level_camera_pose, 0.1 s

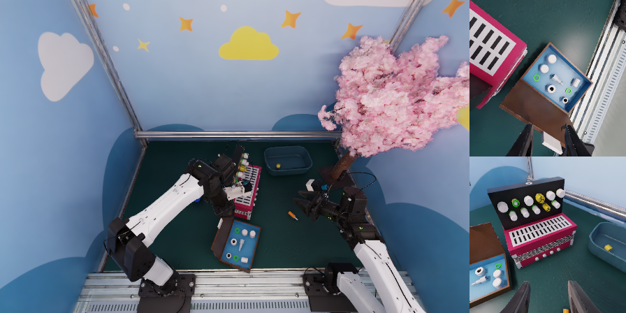R 248 682 383, -70 34 63, 68 2 73, 40. L -12 696 330, 36 93 -6, 37 -20 -91, 34. Camera 903, 1 76 65, 100 -1 0
R562670346430534563568502573040 L497674333536593494537480409034

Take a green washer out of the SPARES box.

L496676335528596501535491407034
